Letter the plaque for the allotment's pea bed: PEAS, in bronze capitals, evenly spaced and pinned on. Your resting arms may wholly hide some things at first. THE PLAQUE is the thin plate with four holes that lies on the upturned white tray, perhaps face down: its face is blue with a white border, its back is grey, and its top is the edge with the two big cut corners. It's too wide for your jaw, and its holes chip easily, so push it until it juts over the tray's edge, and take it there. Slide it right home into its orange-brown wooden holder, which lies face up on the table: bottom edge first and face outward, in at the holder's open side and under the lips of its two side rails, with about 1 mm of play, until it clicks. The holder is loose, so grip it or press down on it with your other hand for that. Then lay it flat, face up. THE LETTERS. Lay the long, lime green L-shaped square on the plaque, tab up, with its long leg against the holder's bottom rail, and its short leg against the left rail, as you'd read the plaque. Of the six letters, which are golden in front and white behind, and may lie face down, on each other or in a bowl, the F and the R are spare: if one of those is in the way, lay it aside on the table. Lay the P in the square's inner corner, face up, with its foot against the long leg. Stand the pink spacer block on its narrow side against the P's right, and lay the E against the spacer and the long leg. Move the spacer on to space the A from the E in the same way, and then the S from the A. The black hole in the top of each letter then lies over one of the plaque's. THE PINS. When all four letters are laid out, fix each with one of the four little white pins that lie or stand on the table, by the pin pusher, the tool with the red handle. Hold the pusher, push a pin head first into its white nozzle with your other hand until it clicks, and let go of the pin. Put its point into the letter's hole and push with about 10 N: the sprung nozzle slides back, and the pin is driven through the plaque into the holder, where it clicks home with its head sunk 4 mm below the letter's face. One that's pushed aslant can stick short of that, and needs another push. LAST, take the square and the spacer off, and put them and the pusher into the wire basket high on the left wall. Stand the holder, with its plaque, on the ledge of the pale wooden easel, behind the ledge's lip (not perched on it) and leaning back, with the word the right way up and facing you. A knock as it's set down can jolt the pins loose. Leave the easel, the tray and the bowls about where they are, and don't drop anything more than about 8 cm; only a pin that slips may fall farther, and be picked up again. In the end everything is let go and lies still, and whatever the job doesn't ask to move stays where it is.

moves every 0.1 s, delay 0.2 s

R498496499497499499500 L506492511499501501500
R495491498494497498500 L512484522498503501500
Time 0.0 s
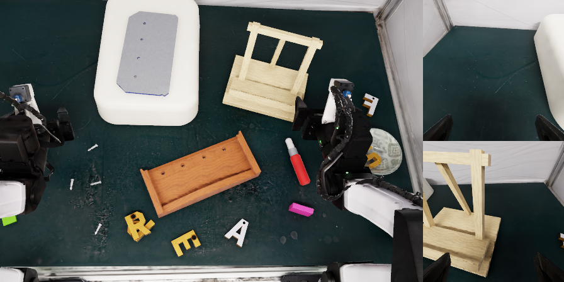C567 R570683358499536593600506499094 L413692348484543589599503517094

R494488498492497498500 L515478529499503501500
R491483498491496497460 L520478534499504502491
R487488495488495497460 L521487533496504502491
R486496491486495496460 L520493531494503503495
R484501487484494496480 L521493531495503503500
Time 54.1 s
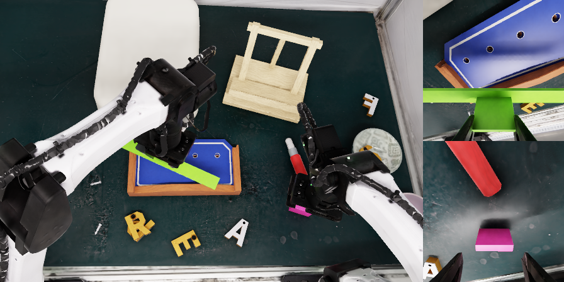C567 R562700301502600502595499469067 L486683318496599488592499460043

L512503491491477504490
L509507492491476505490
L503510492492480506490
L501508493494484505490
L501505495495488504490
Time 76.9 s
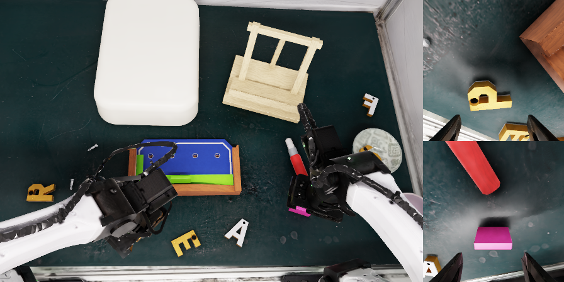C567 R562700300502600502595499469067 L473704285511599505569488571075

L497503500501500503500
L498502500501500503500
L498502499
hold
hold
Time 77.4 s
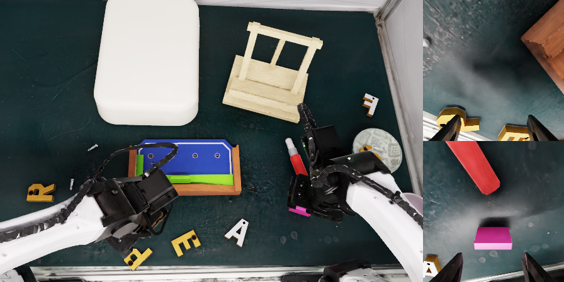C567 R562700300502600502595499469067 L473704285510599506568489572075

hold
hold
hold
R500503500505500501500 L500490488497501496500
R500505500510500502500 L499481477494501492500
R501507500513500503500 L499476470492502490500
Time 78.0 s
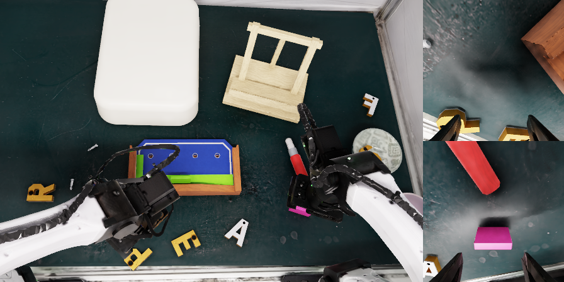C567 R562700300502600502595499469067 L473704285509599507568489572075

R501508503508500502500 L497487467490502490500
R500508506503500500500 L497502468490501492500
R499508506499500499500 L496512471490501494500
R500508504497500499500 L501509477492501493500
R500507503 L506504484494501491500
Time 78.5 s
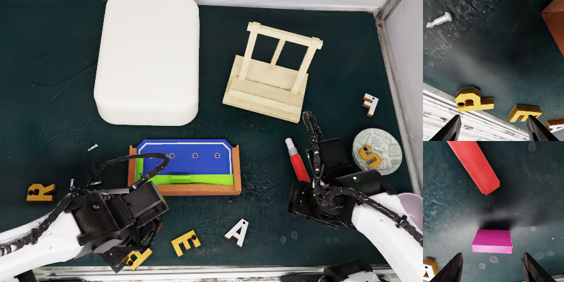C567 R563702300499599511595504469067 L472701276517598501569487572075

R500506503498500499500 L508501488495501491500
R500504503 L507501489496501492500
R500504503498500499500 L507500490497501493500
R500506503496500499500 L506498492497500494500
R500508503494500498500 L506496495498500495500
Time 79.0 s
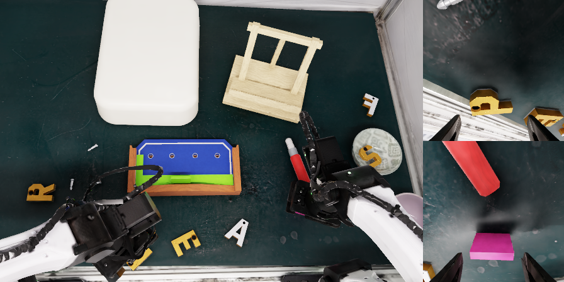C567 R563704300500600508595502469067 L471705272521598496568488572075

R500506505495500498500 L506496496498500496500
R499502507 L505496496498500496500
R499499507 L504496496498501496500
R499499507 L503497497498501497500
R499498506 L502498498
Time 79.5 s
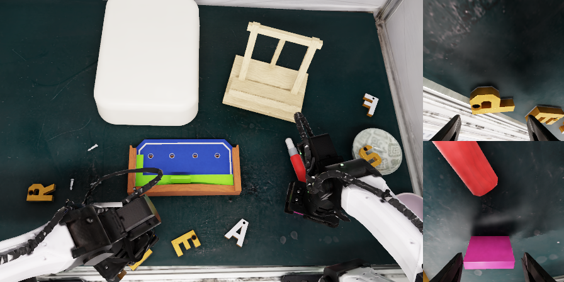C567 R563707299502600500595498469067 L472705271523597495568487572075

R499499506
R500499505
R500500503500500500460
R500500502500500500460
R500500501500499500460
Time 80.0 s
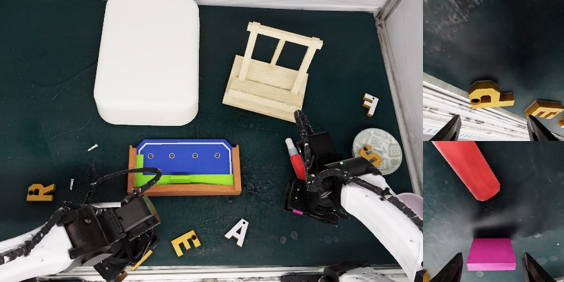C567 R563707300502600501595498469058 L473704270526596493568487572075

R500500500500499500460
R500500500500499500460
R500500500500500500460
hold
hold
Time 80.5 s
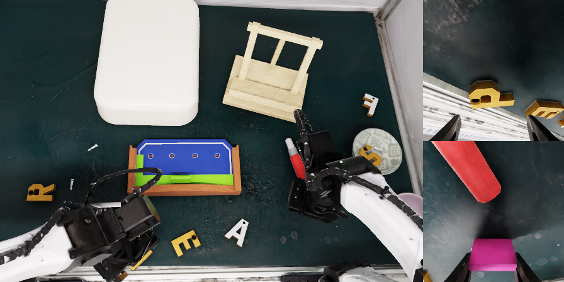C567 R563706300502600501595498469047 L473704270526596493568487572075

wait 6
L500504501499500502500
L500508502498500504500
L501507503498500504500
L503505504499501503500
L505503504499501502500
L504504504499501503500
L503505503499500503500
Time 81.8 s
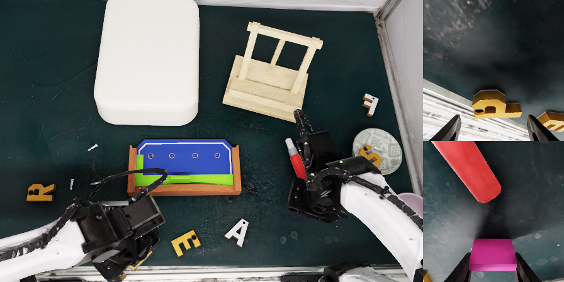C567 R563706301502600501595498469047 L472707269520597489570494571075

L503505503499500502500
L503503503
L504500503
L504498503
L504497504
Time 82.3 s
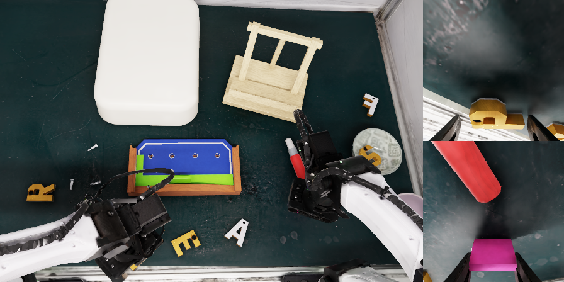C567 R563706301502600501595498469047 L472710269515598487571499571075

L504498503
L504498503
L503498503
L502499502
hold
hold
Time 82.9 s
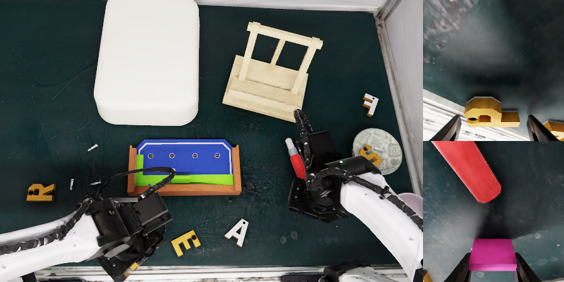C567 R563706301502600501595498469047 L473709270517598487570497571075

hold
L500500500500500501460
L500500500500500501460
L499500500500500501460
L498501499500500500460
L498500499500500500460
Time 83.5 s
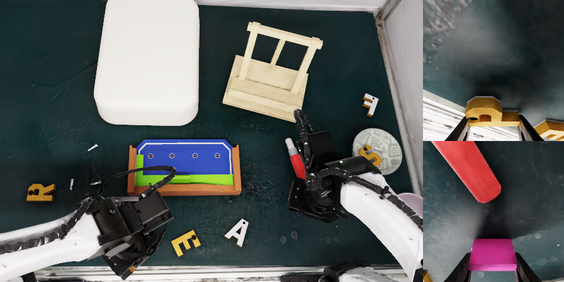C567 R563706301502600501595498469047 L473709270517598487570497571053

L498500499500500500460
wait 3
L498501499
L498497499501500499490
L499493499502499497490
L500486500504498493490
L499481500505497490490
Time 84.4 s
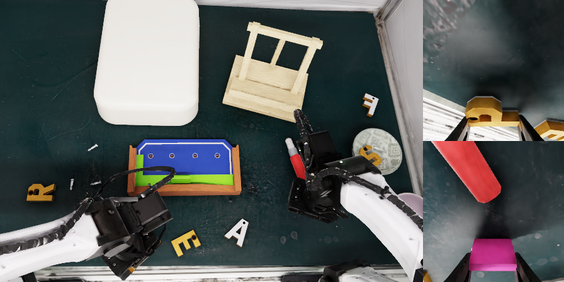C567 R563706301502600501595498469047 L473709270518598488570496571053

L499478502504505493490
L499478504503513498490
L499480508502520502490
L501480511502525503490
L500483512502527503490
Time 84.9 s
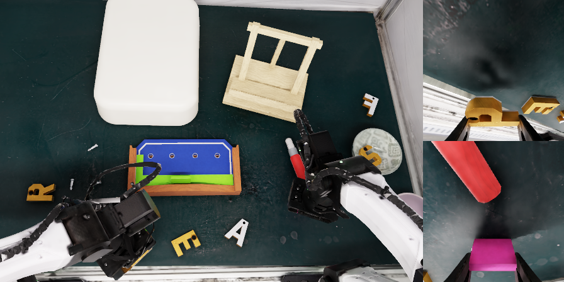C567 R563706301502600501595498469047 L473701272526596493573485567053

L498486512501529504490
L498488512501529504490
L499488514501529503490
L499489514501530503490
L499490515501530503490
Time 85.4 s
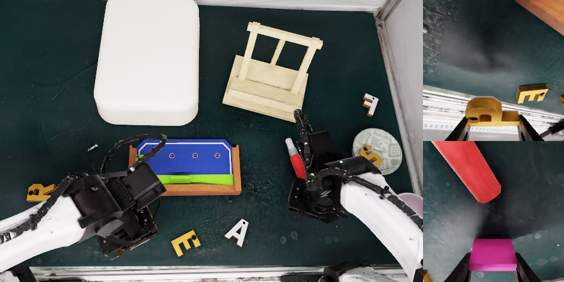C567 R563706301502600501595498469047 L473695278521597491588485546053

L499491516501530503490
L499492517501530503490
L498493518502529503490
L498493519502529504490
L497494520503529504490
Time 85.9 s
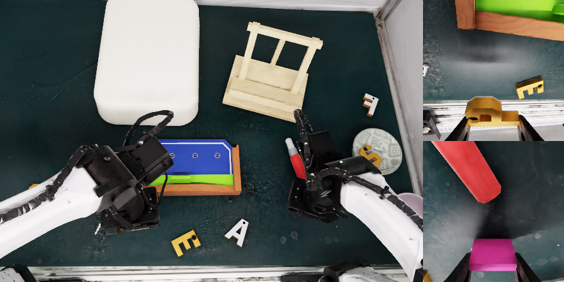C567 R563706301502600501595498469047 L474691286515598486598487511053

L498495522503529504490
L497496522503529504490
L497497523502529505490
L498497523502529505490
L498498523502529505490
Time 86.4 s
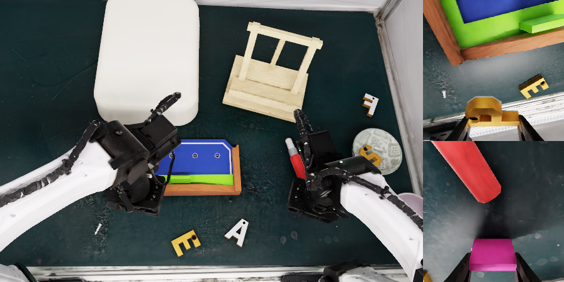C567 R563706301502600501595498469047 L474689295508599485597489478053

L497498522503529504490
L497499522503529504490
L497500523503529504490
L498501524502529505490
L499502524502528505490
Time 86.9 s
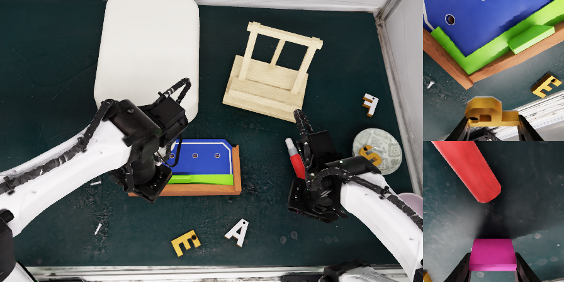C567 R563706301502600501595498469047 L475688304501599488585493448053

L499503524502528505490
L499503523502528504490
L498504523503528504490
L499505524503528504490
L500507524503529504490
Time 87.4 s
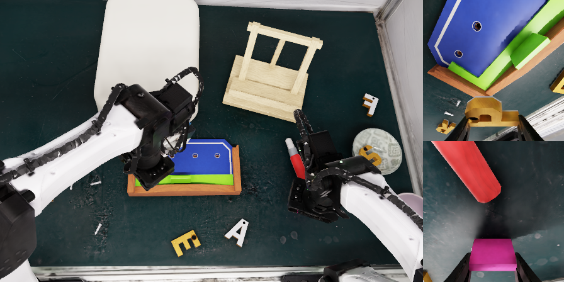C567 R563706301502600501595498469047 L475688313494599491564497423053

L502509525503529504490
L502511525503529504490
L503512524504527503490
L504513523504525502490
L504511520504521501490
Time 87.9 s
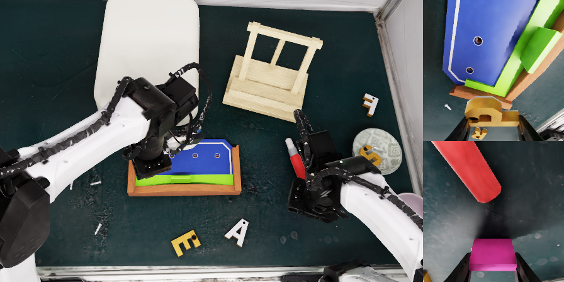C567 R563706301502600501595498469047 L475691319488599496535500406053

L504513516503517501490
L504514512502514501490
L503516509501512502490
L502517507501511502490
L502517507501511502490
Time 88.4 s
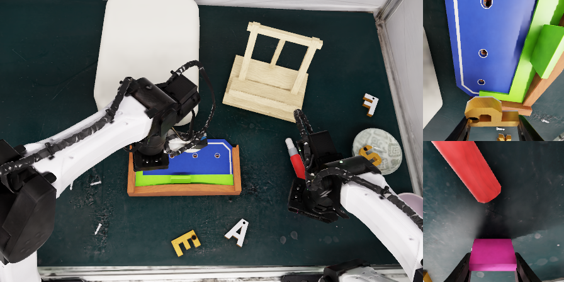C567 R563706301502600501595498469047 L476693324488599502513504401053

L502516506501510502490
L503512506501507501490
L503510505501504501490
L502509504
L502509503
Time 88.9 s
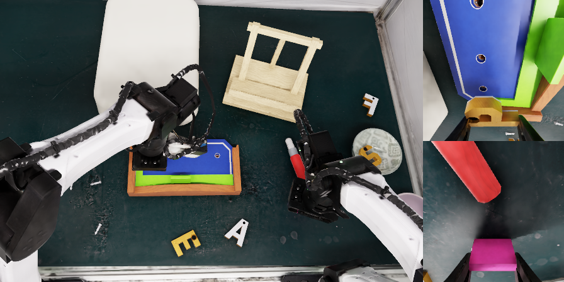C567 R563706301502600501595498469047 L476696325487599504503505400053

L501508502
L501508502
L501507501
L501505500
L501502500
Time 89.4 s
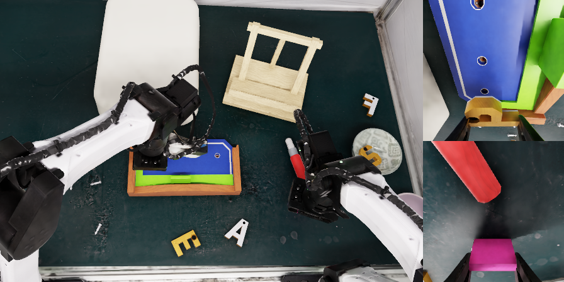C567 R563706301502600501595498469047 L476697326486599505502505400053

hold
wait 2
L500504499498501501490
L499509499497501502490
L497513499496500503490
L497512499496500503490
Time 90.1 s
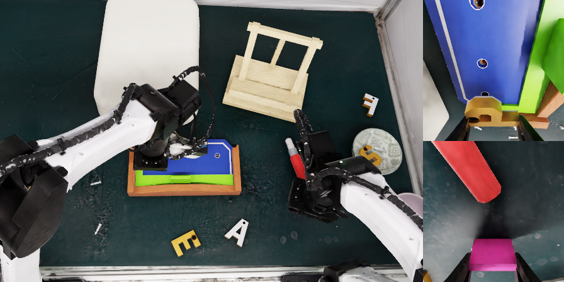C567 R563706301502600501595498469047 L476699326486599504501505400053

L498508499497500502490
L498506500
L498505500498499501490
L499504500
L498503500
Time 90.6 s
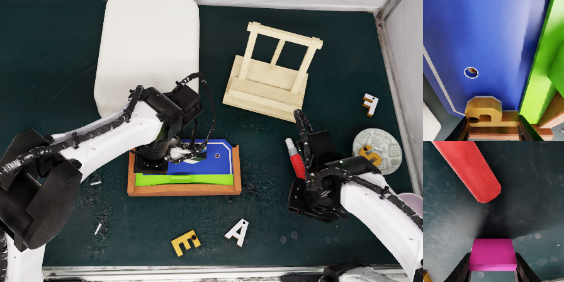C567 R563706301502600501595498469047 L476704325482598500501500400053

hold
L498500500
L496500498
L495500497499499501490
L493501496
L493501496
L493501496
L493501496
L494501496
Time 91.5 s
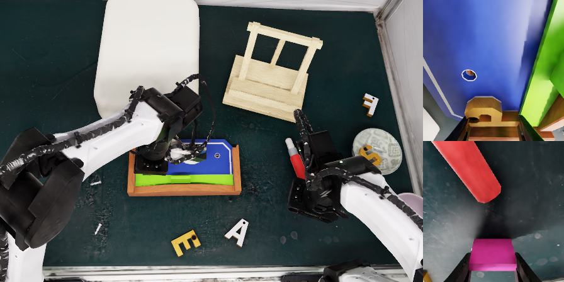C567 R563706301502600501595498469047 L475705325482598500501500400053

L494501496
L495501497
L495501497
L496501497
L497501497
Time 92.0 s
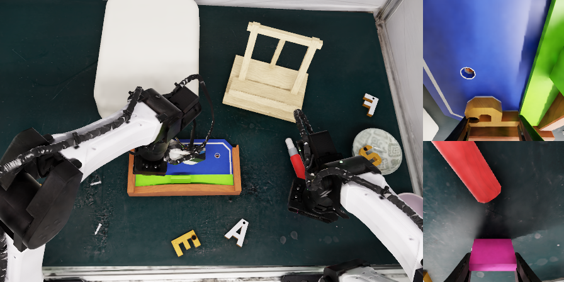C567 R563706301502600501595498469047 L475705324482598500501500400053

L497500498
L497501498
L498500498
L498500498
L498500498
L498501498
L498500498
L498500498
L499500498
L498500498
L499500498
L499500498
L499500498
R500496500503500501490 L499500498499500501514
R500492500507500502490 L499500498499500501511
R500483499503500501490 L499500500499500501509
R501478496497500499490 L507499507
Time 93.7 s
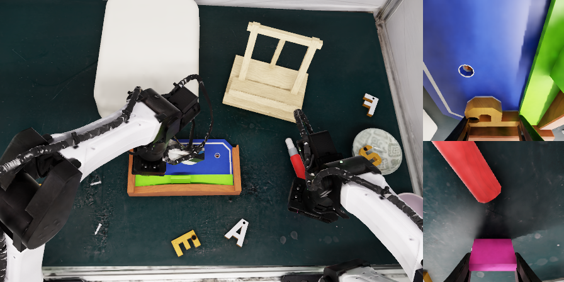C567 R562706301502600503595499469047 L473705323480598498501499400059

R497478498493492498490 L509498507502500497500
R494478503495483499490 L510497508502500496500
R489480507496477499490 L511491508504500495500
R485481510497473499490 L511486508505501494500
R479481515498472499490 L511477508507501492500
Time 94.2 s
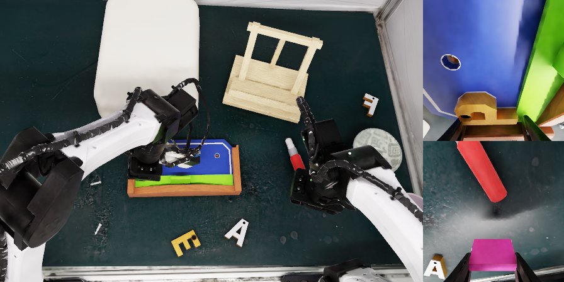C567 R561698304501600505596500473047 L471706322477597496502497400064

R477482518498472499490 L511467508510501490500
R474483519498472499490 L513462500508509489500
R472485519498472499490 L516462492506516489500
R470487518499472499490 L519468482503522490500
R468488518499472499490 L523476475502524490500
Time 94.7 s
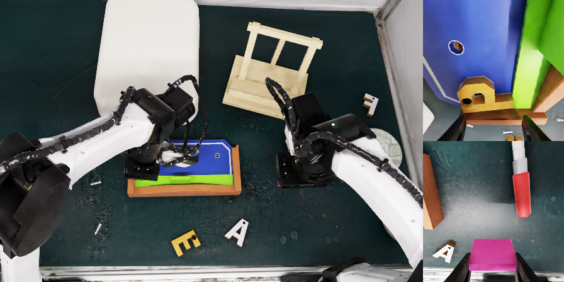C567 R552690311501600504600499505047 L471701322479598499501499400064

R466490517499472499490 L526480469501526489500
R464492517498472499490 L527480468501526488500
R463495515498472499490 L527481468501525487500
R462496513498472499490 L528482467502525487500
R475499506498480499490 L525485479502518488500
